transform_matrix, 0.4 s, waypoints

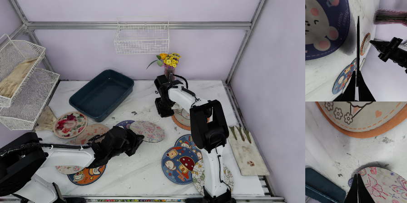R 417 -116 77, 18 13 -98, -93 -29 -21, 0. L 268 -18 97, 59 -62 -52, 44 -29 85, 2. Camera -129 -74 824, 64 1 -76, 0 -100 0
right matrix: 0.311 -0.934 0.176 0.417 -0.948 -0.291 0.128 -0.116 -0.068 -0.207 -0.976 0.077; gripper: 0.000
left matrix: 0.676 0.445 0.587 0.268 0.729 -0.287 -0.622 -0.018 -0.108 0.848 -0.518 0.097; gripper: 0.002

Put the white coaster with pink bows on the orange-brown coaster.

right matrix: 0.308 -0.922 0.233 0.429 -0.950 -0.287 0.119 -0.126 -0.043 -0.258 -0.965 0.092
left matrix: 0.680 0.394 0.619 0.275 0.725 -0.233 -0.648 -0.026 -0.111 0.889 -0.444 0.129; gripper: 0.000
